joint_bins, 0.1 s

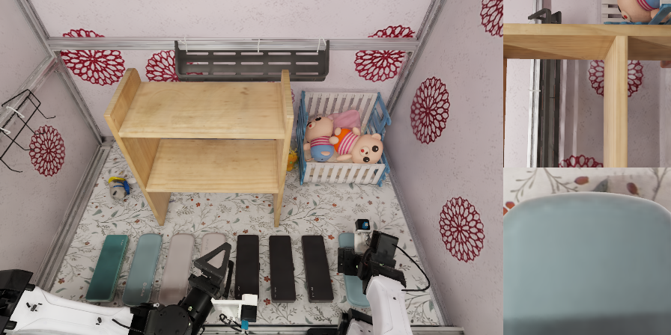R joints -22 53 18 -24 -10 -16, 218 -361 49, 56 -4 -83, -6 -100 1, 75. L joints -93 72 28 42 -64 87, 132 -6 250, 87 -49 0, 0 0 -100, 91. Camera -127 -64 883, 64 0 -77, 0 -100 0

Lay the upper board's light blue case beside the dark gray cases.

128 131 125 135 128 128 93 129 126 127 127 129 128 255
